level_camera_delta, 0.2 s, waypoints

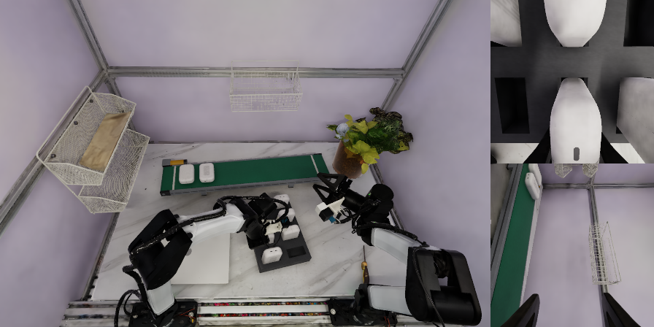R 255 659 467, -79 1 62, 0 -100 2, 61. L 66 828 339, 29 96 7, 21 1 -98, 27. Camera 887, 1 77 64, 100 -1 0

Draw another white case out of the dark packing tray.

R500500500500500500499 L495469497497500504485
